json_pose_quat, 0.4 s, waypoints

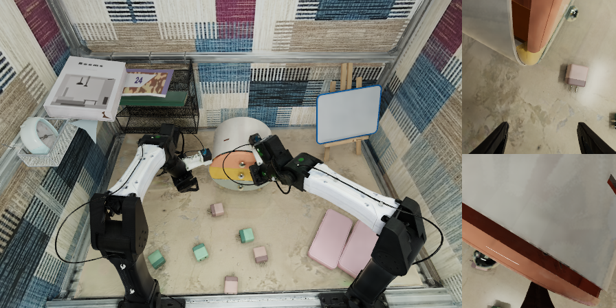R 377 -30 197, 60 26 -76, 42 -91 1, 0. L 377 193 142, 14 -37 -92, -93 -37 1, 72. Camera -117 74 885, 63 -2 -77, -3 -100 0
{"right": {"position": [0.377, -0.030, 0.197], "rotation": [0.069, -0.915, -0.202, -0.341], "gripper": 0.000}, "left": {"position": [0.377, 0.193, 0.142], "rotation": [0.117, 0.812, -0.547, 0.166], "gripper": 0.072}}

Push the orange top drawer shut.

{"right": {"position": [0.381, -0.028, 0.204], "rotation": [0.073, -0.911, -0.196, -0.356]}, "left": {"position": [0.377, 0.195, 0.140], "rotation": [0.115, 0.815, -0.543, 0.165], "gripper": 0.073}}
